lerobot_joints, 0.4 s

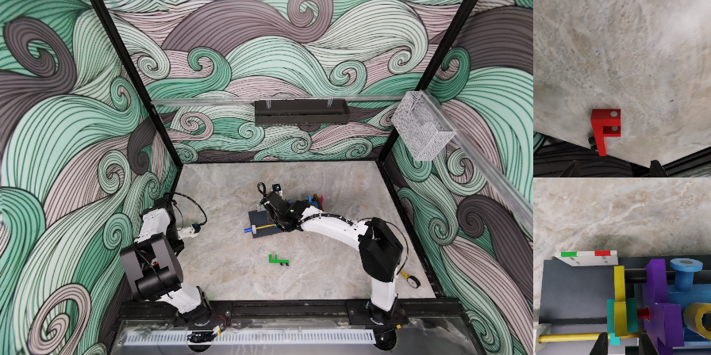R joints 52 111 86 -34 23 35, 349 31 124, 61 12 -78, 19 -98 -1, 22. L joints 26 92 60 -61 -15 77, 211 451 71, -15 20 -97, -78 -62 0, 50. Camera -114 61 905, 64 1 -77, -1 -100 -2
{"right_j1.pos": 51.8, "right_j2.pos": 111.3, "right_j3.pos": 86.0, "right_j4.pos": -33.8, "right_j5.pos": 23.2, "right_j6.pos": 35.1, "right_grip.pos": 23, "left_j1.pos": 25.8, "left_j2.pos": 92.2, "left_j3.pos": 59.7, "left_j4.pos": -61.0, "left_j5.pos": -15.3, "left_j6.pos": 76.9, "left_grip.pos": 53}

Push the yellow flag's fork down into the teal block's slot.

{"right_j1.pos": 51.3, "right_j2.pos": 113.7, "right_j3.pos": 84.6, "right_j4.pos": -30.0, "right_j5.pos": 23.2, "right_j6.pos": 33.7, "right_grip.pos": 23, "left_j1.pos": 25.8, "left_j2.pos": 92.2, "left_j3.pos": 59.7, "left_j4.pos": -61.0, "left_j5.pos": -15.3, "left_j6.pos": 76.9, "left_grip.pos": 53}
